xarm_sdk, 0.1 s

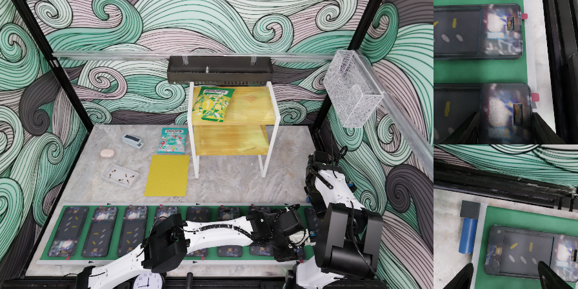R 254 -437 96, 1 -42 -91, -98 -16 6, 76. L 129 -318 50, 0 -59 -80, -100 2 -1, 58. Camera -130 -60 887, 65 -1 -76, 0 -100 1
right.set_servo_cartesian([254.3, -436.9, 96.1, 176.0, -24.3, -79.0])
right.set_gripper_position(703)
left.set_servo_cartesian([128.7, -318.4, 50.4, -179.0, -36.5, -91.7])
left.set_gripper_position(531)

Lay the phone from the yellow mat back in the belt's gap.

right.set_servo_cartesian([254.1, -436.8, 96.1, 176.0, -24.2, -78.9])
right.set_gripper_position(705)
left.set_servo_cartesian([136.0, -327.7, 69.0, -177.0, -39.9, -91.8])
left.set_gripper_position(159)
